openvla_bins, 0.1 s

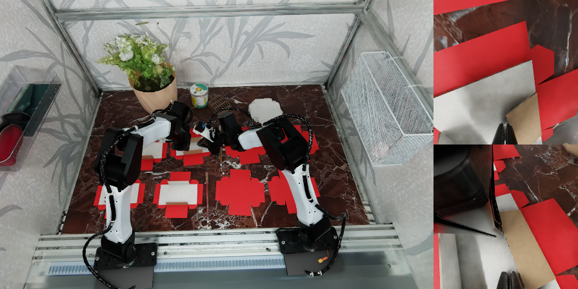R -70 -3 1057, -81 14 58, 24 -81 53, 2. L -126 -4 1050, 18 28 94, 11 -96 27, 0. Camera 903, -2 -54 -84

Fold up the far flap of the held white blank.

128 128 128 128 128 128 4 128 128 129 128 128 128 0
